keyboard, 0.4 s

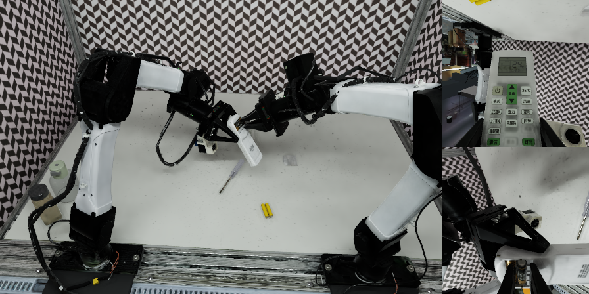R 66 508 679, -77 57 30, 48 82 -33, 13. L 46 538 672, 86 26 -43, 42 10 90, 53. Camera 707, 0 66 75, 100 0 0

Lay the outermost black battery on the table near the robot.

R> a2 f3 w1 x1 L> w1 x40
